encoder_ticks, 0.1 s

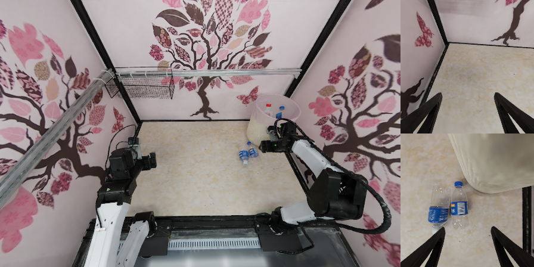R joints -11 90 67 -41 -9 -10, 373 -348 141, 46 8 -88, 5 -100 -6, 77. L joints 5 43 48 -38 1 0, 269 325 258, 84 7 -54, 8 -100 -1, 89. Camera -55 59 799, 64 -1 -77, -2 -100 0
1926,3069,2809,1586,1940,1931,77,2104,2537,2594,1615,2057,2053,89

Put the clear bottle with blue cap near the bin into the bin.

1939,3099,2781,1532,1910,1914,76,2104,2537,2594,1615,2057,2053,89
